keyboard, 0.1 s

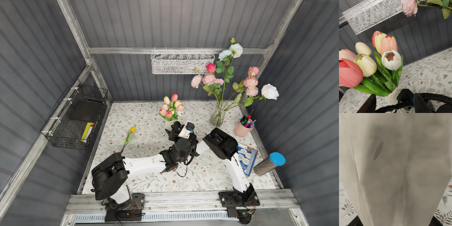R 3 811 537, -70 9 71, 71 0 70, 61. L 57 619 425, 2 5 100, 91 41 -4, 45. Camera 887, 0 77 64, 100 0 0

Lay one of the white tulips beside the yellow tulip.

R> x5 L> r1
